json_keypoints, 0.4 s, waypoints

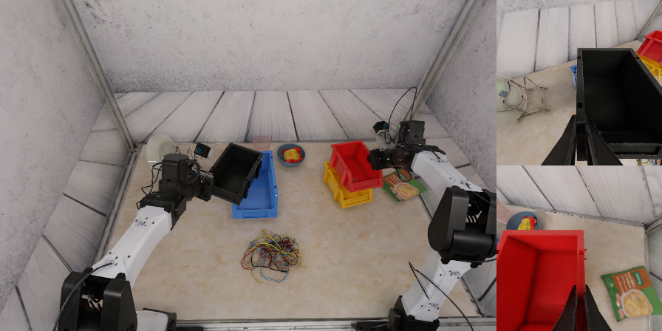R 504 -350 162, 65 15 -74, 20 -98 -2, 10. L 390 192 219, 76 -39 -52, -45 -89 1, 10. Camera -140 88 867, 66 -1 -75, -2 -100 0
{"right": {"points": [425.2, -367.7, 250.9, 500.6, -335.1, 162.1, 506.7, -364.2, 161.5]}, "left": {"points": [299.1, 239.2, 280.8, 383.5, 178.9, 218.7, 397.0, 205.4, 218.4]}}

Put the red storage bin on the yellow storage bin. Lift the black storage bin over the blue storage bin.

{"right": {"points": [430.2, -366.0, 240.8, 505.8, -335.5, 152.2, 510.4, -355.0, 151.6]}, "left": {"points": [299.0, 239.2, 281.0, 385.7, 183.2, 218.9, 394.7, 201.1, 218.7]}}
